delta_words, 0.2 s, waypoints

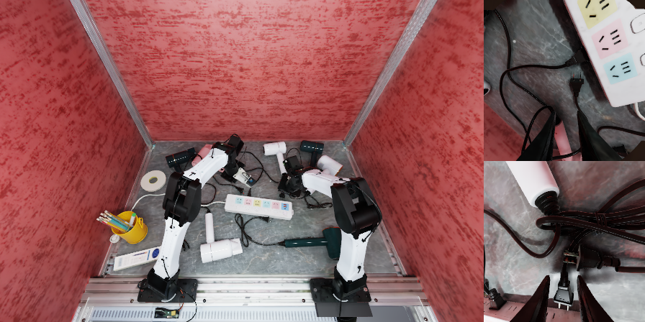R 204 857 497, -14 95 28, 92 24 -33, 39. L -21 799 528, 21 97 13, -59 23 -78, 33. Camera 877, 0 78 62, 100 0 0

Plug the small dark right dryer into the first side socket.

R down 4 near 2 tipnear 1 open 1 L left 1 down 13 near 10 tipnear 4 tipright 1 open 1
